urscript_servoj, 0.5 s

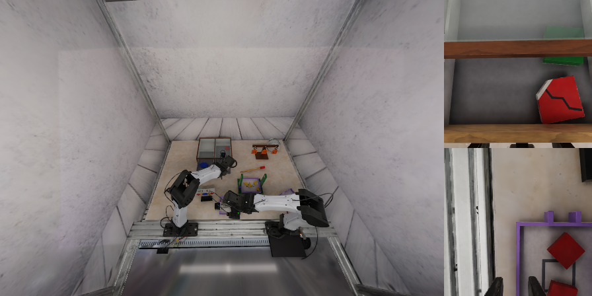R joints 74 88 51 -30 -5 -13, 81 23 68, 2 40 -91, 100 -5 0, 23. L joints -43 110 75 -26 -23 -36, 383 46 86, 60 -1 -80, -2 -100 0, 53. Camera -117 59 902, 65 -1 -76, -1 -100 0
servoj([1.2916, 1.5370, 0.8860, -0.5172, -0.0940, -0.2292]) # right
rq_move(187) # right
servoj([-0.7419, 1.9245, 1.3168, -0.4594, -0.4007, -0.6222]) # left
rq_move(102) # left

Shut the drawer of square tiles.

servoj([1.2916, 1.5370, 0.8860, -0.5172, -0.0925, -0.2292]) # right
rq_move(190) # right
servoj([-0.6968, 1.9896, 1.3674, -0.2927, -0.4650, -0.5273]) # left
rq_move(101) # left
